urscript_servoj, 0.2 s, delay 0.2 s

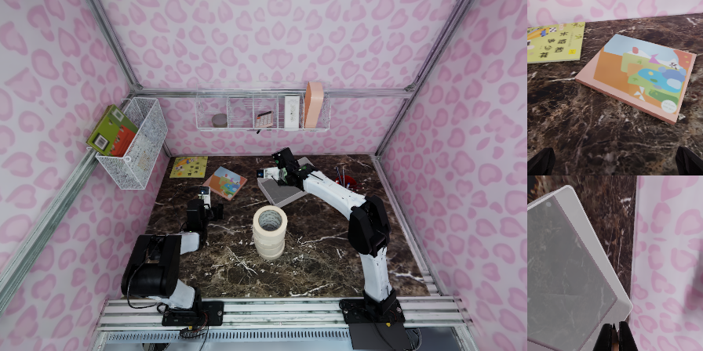R joints 36 121 106 -31 20 -64, 499 -22 159, 72 8 -69, 69 -1 72, 6. L joints -2 89 27 35 -1 3, 398 292 74, 89 -1 -46, -4 -100 -6, 92. Camera -106 63 879, 63 0 -78, -1 -100 -1
servoj([0.6230, 2.1109, 1.8426, -0.5450, 0.3568, -1.1236]) # right
rq_move(238) # right
servoj([-0.0264, 1.5498, 0.4658, 0.6180, -0.0228, 0.0574]) # left
rq_move(0) # left

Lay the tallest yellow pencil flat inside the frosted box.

servoj([0.5894, 2.4405, 2.2210, -0.9029, 0.1006, -1.5514]) # right
rq_move(250) # right
